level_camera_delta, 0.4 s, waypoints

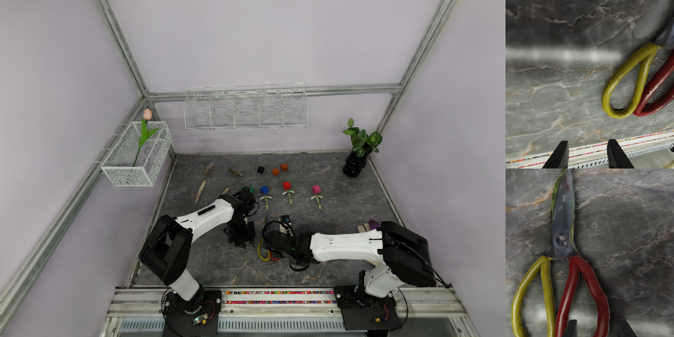R 84 828 315, -15 85 50, 99 14 6, 31. L -45 812 309, 28 93 -23, 96 -24 16, 31. Camera 880, -3 75 66, 100 4 0

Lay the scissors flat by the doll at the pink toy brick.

R502535498496501493501
